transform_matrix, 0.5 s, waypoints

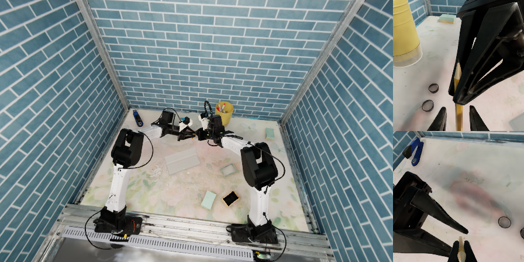R 480 -25 116, 52 63 -58, 53 -77 -36, 6. L 483 -2 95, 8 -94 -34, -99 -10 3, 26. Camera -122 -42 861, 64 2 -77, 5 -100 2
right matrix: 0.670 0.530 0.519 0.480 0.118 -0.767 0.631 -0.025 0.733 -0.361 -0.577 0.116; gripper: 0.006
left matrix: 0.060 -0.995 0.083 0.483 -0.336 -0.098 -0.937 -0.002 0.940 0.028 -0.340 0.095; gripper: 0.026

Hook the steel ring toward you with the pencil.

right matrix: 0.668 0.532 0.520 0.481 0.120 -0.767 0.630 -0.025 0.734 -0.359 -0.576 0.117; gripper: 0.000
left matrix: 0.060 -0.995 0.083 0.483 -0.350 -0.099 -0.931 -0.005 0.935 0.027 -0.354 0.091; gripper: 0.000
